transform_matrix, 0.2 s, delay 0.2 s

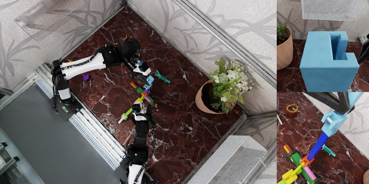R 289 -91 278, 74 53 -41, 67 -65 36, 36. L 377 -22 323, 0 -96 -26, -100 -2 6, 14. Camera 179 -152 1166, 15 15 -98, 71 -70 0
right matrix: 0.076 0.668 0.740 0.289 0.543 -0.650 0.532 -0.091 0.836 0.361 -0.412 0.278; gripper: 0.036
left matrix: 0.059 -0.998 0.004 0.377 -0.264 -0.019 -0.964 -0.022 0.963 0.056 -0.264 0.323; gripper: 0.014

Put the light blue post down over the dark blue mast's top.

right matrix: 0.077 0.668 0.740 0.289 0.542 -0.651 0.532 -0.091 0.837 0.360 -0.412 0.278
left matrix: 0.068 -0.998 0.004 0.377 -0.267 -0.022 -0.964 -0.022 0.961 0.064 -0.268 0.315; gripper: 0.000
